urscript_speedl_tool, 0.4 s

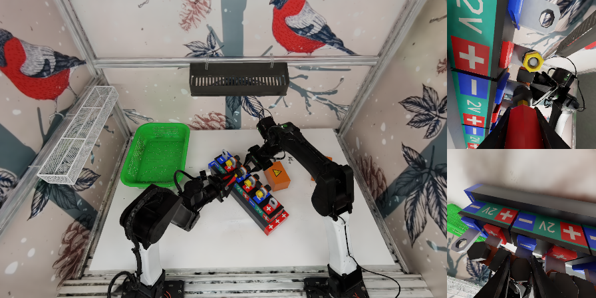R 99 750 521, -53 85 -4, 59 33 -74, 28. L 34 745 473, 79 2 61, -15 -96 23, 32. Camera 887, 0 77 64, 100 0 0

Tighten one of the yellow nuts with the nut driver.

speedl(in_tool([0.002, -0.001, -0.002, 0.00, 0.01, 0.01]), a=5) # right
rq_move(255) # right
speedl(in_tool([0.001, -0.004, 0.000, 0.00, 0.00, 1.79]), a=5) # left
rq_move(255) # left
